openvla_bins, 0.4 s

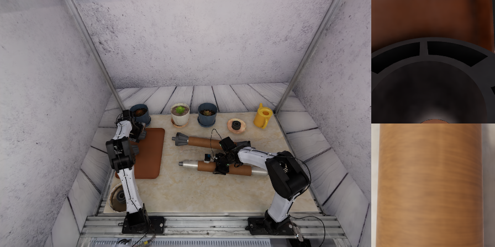R 172 259 945, -44 53 72, 13 -76 64, 60. L -305 76 1110, 17 32 93, 27 -92 26, 81. Camera 924, -5 -65 -76

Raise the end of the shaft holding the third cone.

128 128 128 128 128 128 56 128 128 128 128 128 128 184
